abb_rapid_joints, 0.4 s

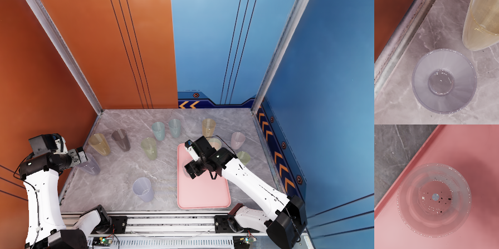R joints 40 69 60 -55 0 1, 221 -124 165, 36 29 -89, 62 -78 0, 94. L joints 29 58 65 -63 0 1, 219 430 230, 50 28 -82, 48 -88 0, 94. Camera -127 -87 880, 64 1 -77, -1 -100 -1
T_ROB_R: MoveAbsJ [39.5,68.5,60.1,-54.5,0.2,0.9], vmax, fine, tool0;
T_ROB_R: g_MoveTo 93.8;
T_ROB_L: MoveAbsJ [29.2,57.7,65.4,-63.1,-0.2,0.8], vmax, fine, tool0;
T_ROB_L: g_MoveTo 93.8;

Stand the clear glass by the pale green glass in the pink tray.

T_ROB_R: MoveAbsJ [40.5,75.0,48.0,-34.3,0.6,1.4], vmax, fine, tool0;
